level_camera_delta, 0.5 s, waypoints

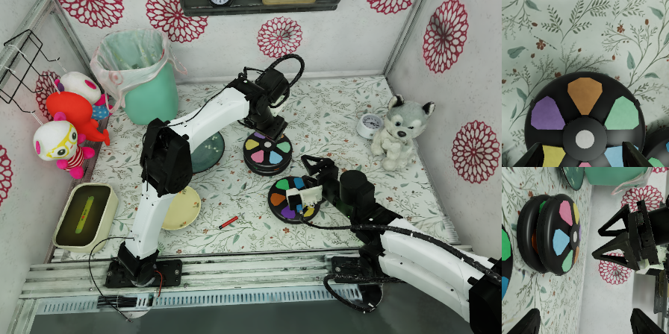R 136 691 441, -54 26 80, -12 -96 24, 71. L 41 702 589, 23 92 31, 80 0 -59, 64. Camera 832, -2 84 55, 100 2 0

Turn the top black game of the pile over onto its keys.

R488501494502493496499 L499502500499500501499
